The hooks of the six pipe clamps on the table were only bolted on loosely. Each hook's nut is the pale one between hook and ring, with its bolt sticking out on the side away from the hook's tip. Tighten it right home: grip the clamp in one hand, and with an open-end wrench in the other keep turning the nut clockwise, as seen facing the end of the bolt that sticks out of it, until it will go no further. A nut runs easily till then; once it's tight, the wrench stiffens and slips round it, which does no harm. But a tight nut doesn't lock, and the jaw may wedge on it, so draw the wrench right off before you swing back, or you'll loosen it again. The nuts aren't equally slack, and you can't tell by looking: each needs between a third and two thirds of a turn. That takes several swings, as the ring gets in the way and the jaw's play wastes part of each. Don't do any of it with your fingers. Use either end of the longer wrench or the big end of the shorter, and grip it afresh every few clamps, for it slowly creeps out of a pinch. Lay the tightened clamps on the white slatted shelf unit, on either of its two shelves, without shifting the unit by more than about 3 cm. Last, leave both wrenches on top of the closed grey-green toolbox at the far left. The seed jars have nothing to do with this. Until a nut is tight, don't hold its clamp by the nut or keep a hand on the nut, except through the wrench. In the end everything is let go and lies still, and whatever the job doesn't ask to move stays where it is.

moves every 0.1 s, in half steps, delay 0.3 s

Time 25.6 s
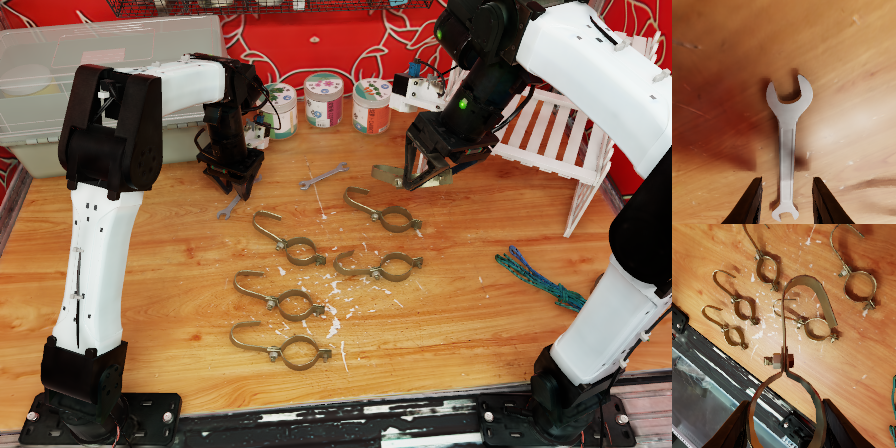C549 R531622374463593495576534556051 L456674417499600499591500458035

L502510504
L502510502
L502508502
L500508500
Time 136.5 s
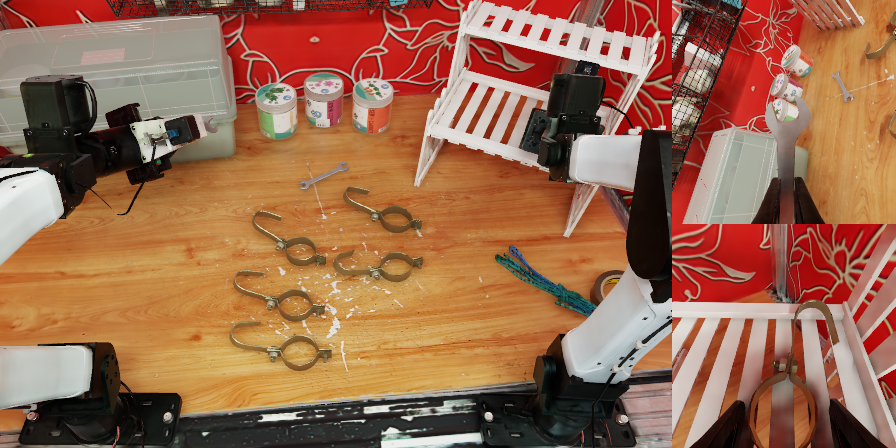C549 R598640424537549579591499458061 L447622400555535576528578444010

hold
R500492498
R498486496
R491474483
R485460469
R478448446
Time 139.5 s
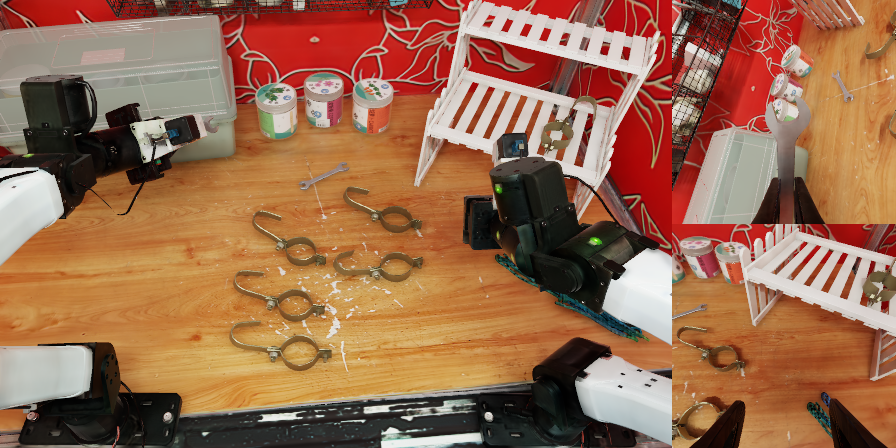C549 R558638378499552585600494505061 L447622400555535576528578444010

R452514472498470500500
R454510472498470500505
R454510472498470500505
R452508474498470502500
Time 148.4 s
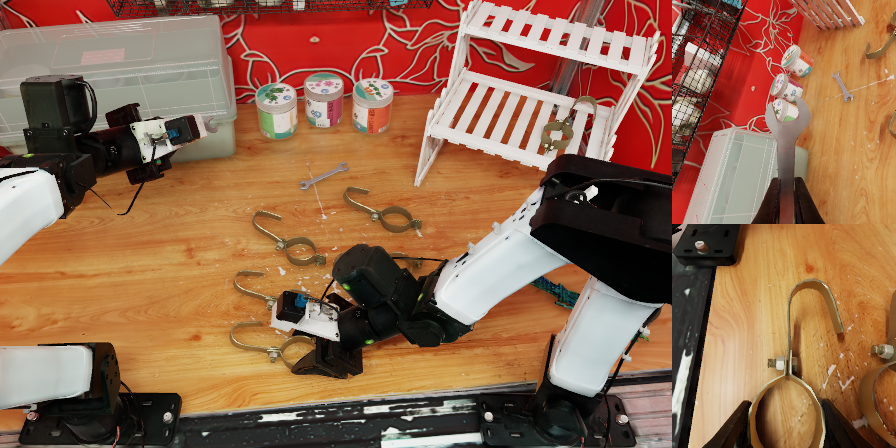C549 R488675337424565499499500600050 L447622400555535576528578444010

R506464504498504498490
R509444511496506498490
R514420521492512497490 L506502498
R513402535490516497490 L514504495
R511404535490516497490 L517504493498502500490
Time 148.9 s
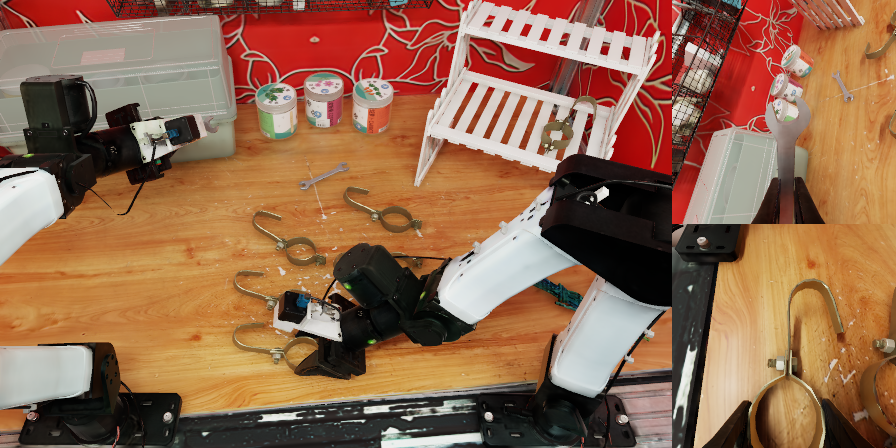C549 R490674336426567498499502600050 L447622400555535576528578444010

R521414534487518493490 L531508488498504500490
R534424529481518488490 L539512485496504498490
R540424531479520488490 L548516482496504498490
R540422531479520490490 L558518479496504498490
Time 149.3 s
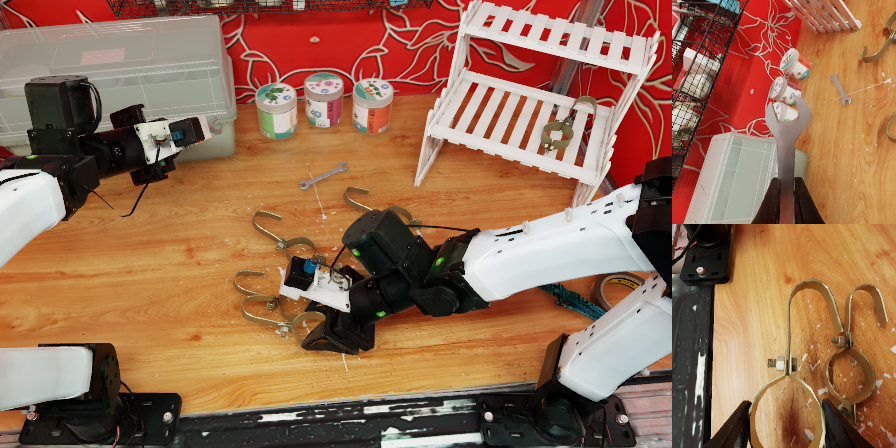C549 R493662341428569502508505600050 L449622399556535575527578444010

R540422529477520492490 L564516477496506496490
R540428527477520492490 L568516477498506496490
R540432527477520492490 L568516479498504496490
R540434527477520492490 L568514479498502496490
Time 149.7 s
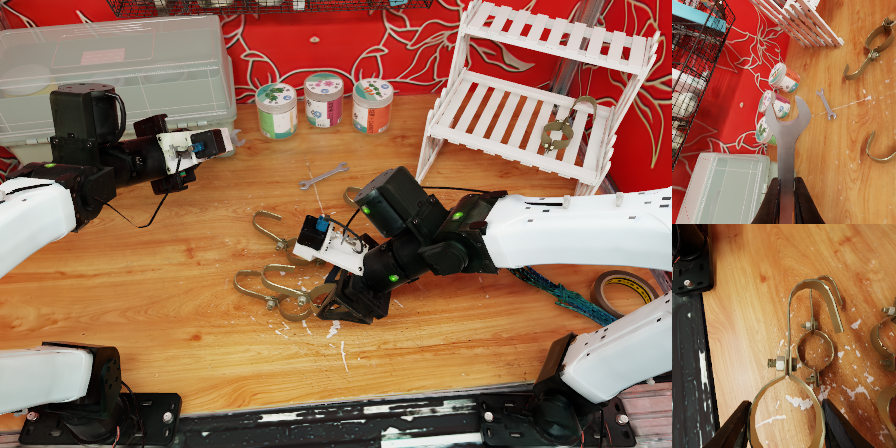C549 R499653348434575505521512597050 L459624395561536571523577441010

R540436527479520492490 L568512481498502496490
R540438527479520492490 L568514483498502496490
R540442525477520492490 L569518486498502496490
R540446525475520490490 L567522487496502496490
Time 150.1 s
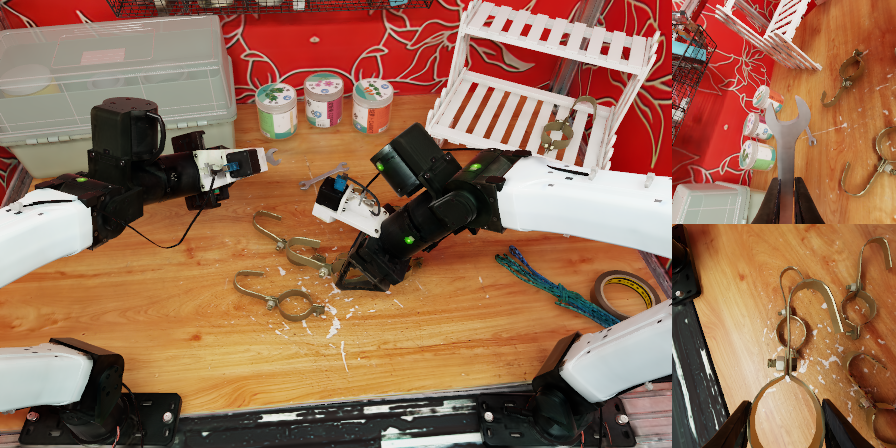C549 R506646354440580505534519592050 L471627390566537565520576438010

R540446527475522490490 L569522488496502496490
R542446528475522490490 L571518488498500496490
R540448523477520492490 L569516490498500494490
R546446526475522490490 L567514495498500494490
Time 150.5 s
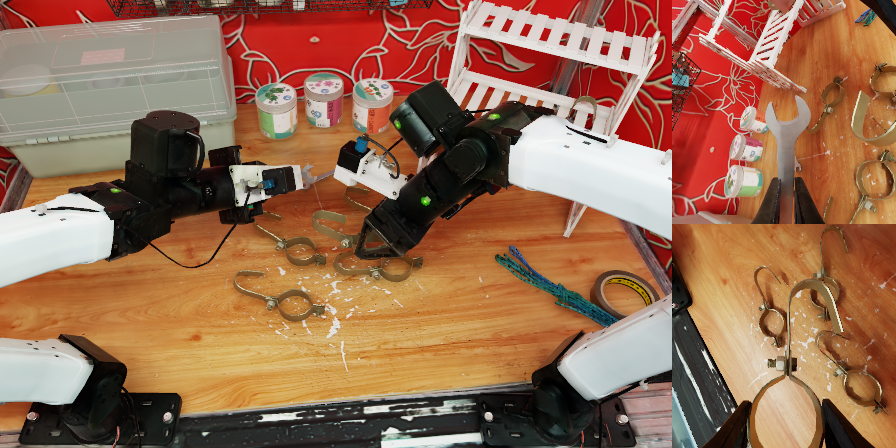C549 R514638361447585505549526583050 L485629384572537559515574435010

R546444526473522490490 L560510503499496492490
R540448521477520492490 L552502508499496492490
R535456513478518494490 L547494516499494490490
R530464504480514494490 L540484523501492488490
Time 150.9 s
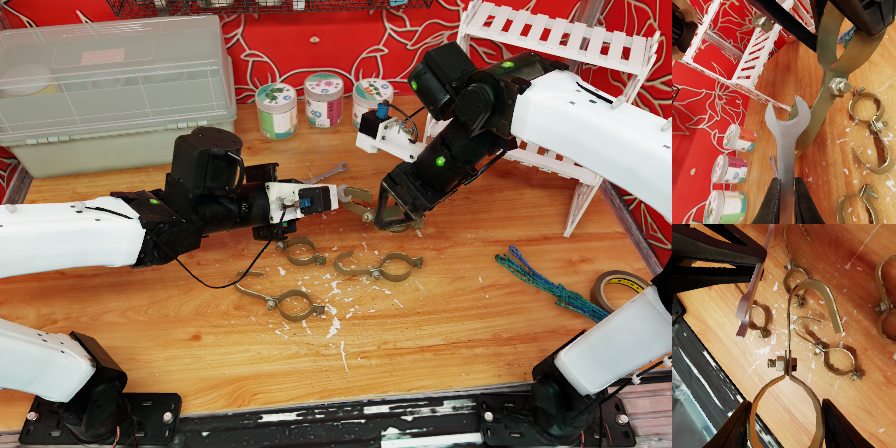C549 R521631368454589503562530573050 L497634379575538554512572432010

R524466506482512495490 L536480527501492488490
R518468505486510497490 L532480523501494488490
R512476501490506499490 L522480520503494490490
R510478499492504499490 L522482520503494492490
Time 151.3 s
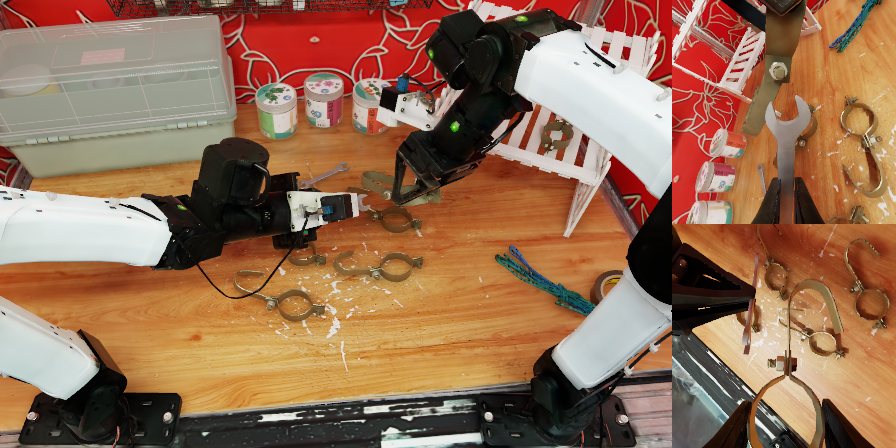C549 R527626373458591499570533563050 L504638379575540553513570430010

R508478501494504500490 L522484520503496492490
R506476504496504500490 L526486522501496492490
R507478507496504502490 L524488520501494492490
R506482504 L525488518501494492490
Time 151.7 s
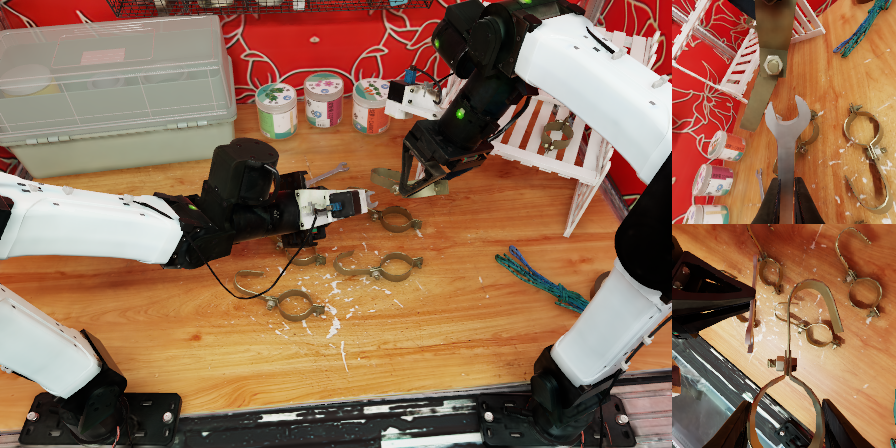C549 R530624374461592496574534559050 L506638380575538554515569429010

R504484502 L523486518501496492490
R498484500 L519484518503496492490
R496484500 L515482517502496494490
R496484502 L511482515504496494490
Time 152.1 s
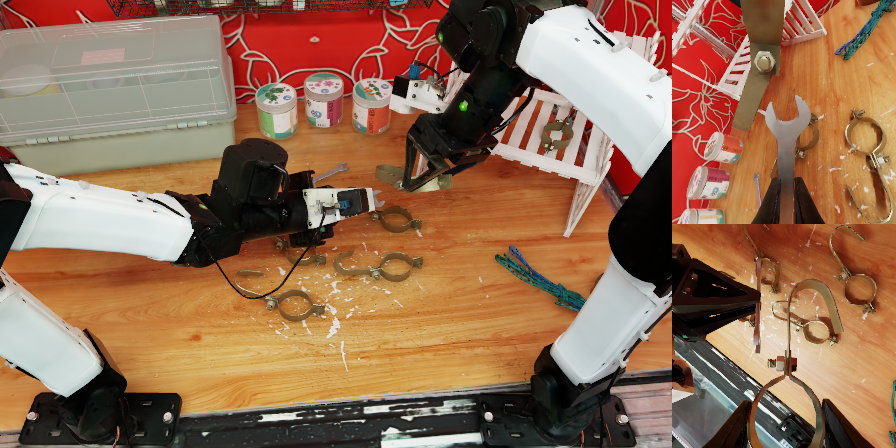C549 R531623375462592495575534556050 L509639381575539554517567428010

R496484502 L511484513502496494490
R496486502 L509486513502496496490
R496492500 L509488513
R498496498 L509488511
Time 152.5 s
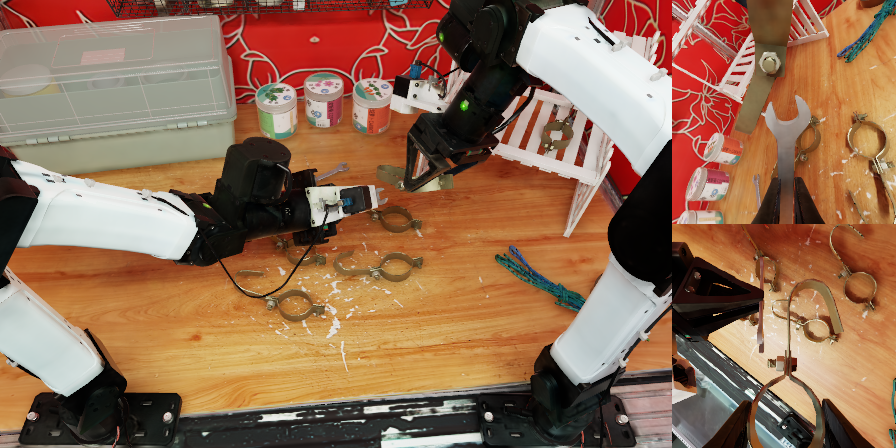C549 R531623374462592495575534556050 L509639382575538554518567428010

L505492506
L502496502
hold
hold
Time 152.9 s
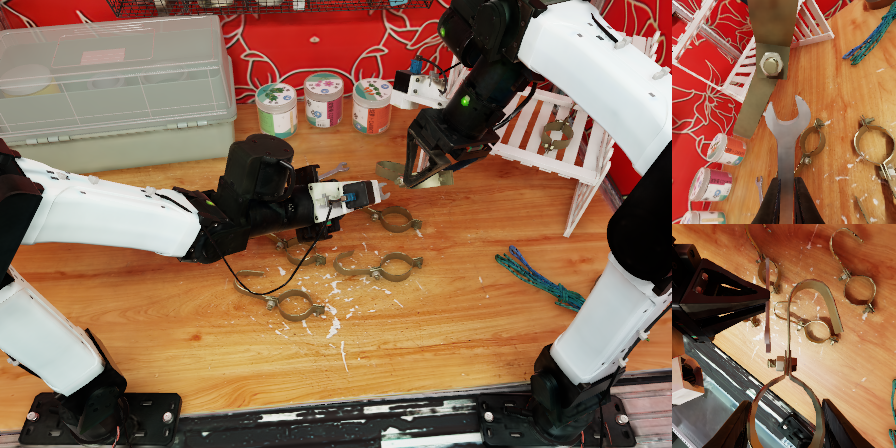C549 R531622375461592495575535556050 L510637383575536555520567429010

hold
L504502498496500496490
L508502499493500493490
L512504495487498489490
L517506491483496487490
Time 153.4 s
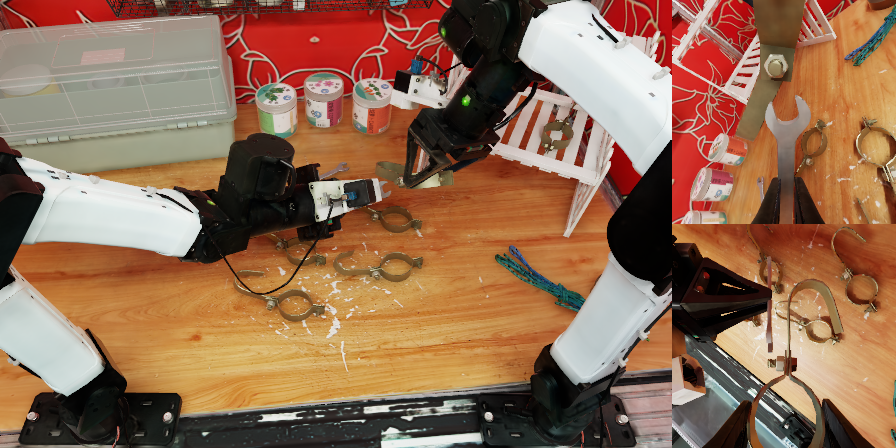C549 R531622374460592495575536556050 L511637384575536556520567429010

L517502491481496484491
L515502493481494484491
L510500497481494484491
L508500497487496487490
